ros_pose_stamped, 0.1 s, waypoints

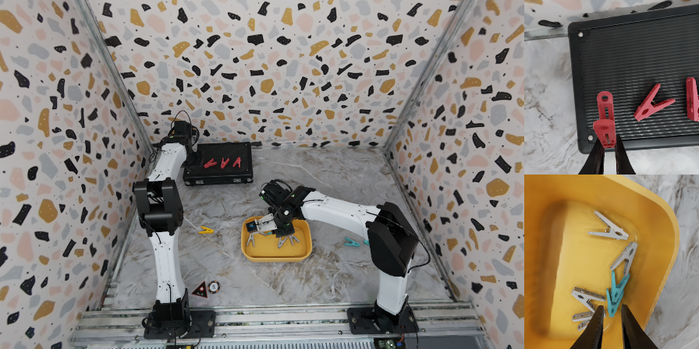R 279 14 82, 17 20 -97, 94 26 22, 18. L 559 331 115, 48 2 -88, -3 -100 -4, 12. Camera -134 80 879, 64 -3 -77, -2 -100 2
right_pose: {position: {x: 0.2791, y: 0.0139, z: 0.0817}, orientation: {x: 0.595, y: 0.793, z: 0.131, w: 0.007}}
right_gripper: {position: 0.0181}
left_pose: {position: {x: 0.5590, y: 0.3313, z: 0.1151}, orientation: {x: -0.969, y: 0.022, z: -0.246, w: 0.017}}
left_gripper: {position: 0.0123}

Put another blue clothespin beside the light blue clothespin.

right_pose: {position: {x: 0.2870, y: 0.0193, z: 0.0476}, orientation: {x: 0.598, y: 0.791, z: 0.124, w: 0.009}}
right_gripper: {position: 0.0179}
left_pose: {position: {x: 0.5566, y: 0.3305, z: 0.1034}, orientation: {x: -0.970, y: 0.023, z: -0.240, w: 0.017}}
left_gripper: {position: 0.0075}
